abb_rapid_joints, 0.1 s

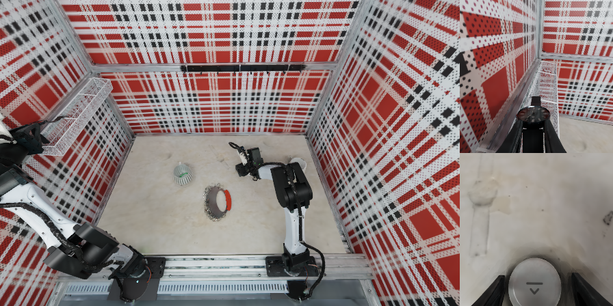R joints 16 119 68 4 -9 -10, 486 -133 16, 60 34 -72, 49 -87 0, 70. L joints 58 76 90 -15 49 -1, 301 547 488, 99 16 -1, 16 -99 3, 24. Camera -127 -66 875, 64 0 -77, 0 -100 -1
T_ROB_R: MoveAbsJ [16.2,118.8,68.4,4.1,-8.8,-9.6], vmax, fine, tool0;
T_ROB_R: g_MoveTo 69.6;
T_ROB_L: MoveAbsJ [57.9,75.9,90.5,-15.0,48.5,-1.1], vmax, fine, tool0;
T_ROB_L: g_MoveTo 24.1;

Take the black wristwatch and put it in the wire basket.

T_ROB_R: MoveAbsJ [16.7,119.3,68.3,4.6,-8.6,-9.3], vmax, fine, tool0;
T_ROB_R: g_MoveTo 70.4;
T_ROB_L: MoveAbsJ [60.5,73.0,86.6,-10.4,51.6,-3.2], vmax, fine, tool0;
T_ROB_L: g_MoveTo 16.9;
